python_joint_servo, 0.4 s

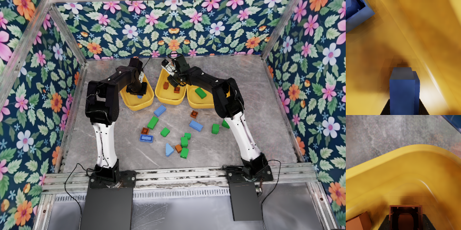R joints 31 145 118 -20 -3 -16, 553 24 37, 55 37 -75, 69 -71 15, 31. L joints -12 124 93 -43 1 -3, 460 204 30, 24 -5 -97, -18 -98 1, 23. Camera -156 36 896, 48 -1 -88, -4 -100 -1
right.servo_j([0.537, 2.532, 2.060, -0.356, -0.046, -0.287])
right.gripper.move(0.031)
left.servo_j([-0.201, 2.168, 1.614, -0.752, 0.010, -0.045])
left.gripper.move(0.023)

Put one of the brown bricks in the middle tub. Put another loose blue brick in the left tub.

right.servo_j([0.543, 2.547, 2.069, -0.350, -0.017, -0.284])
right.gripper.move(0.000)
left.servo_j([-0.198, 2.173, 1.624, -0.742, 0.002, -0.058])
left.gripper.move(0.000)
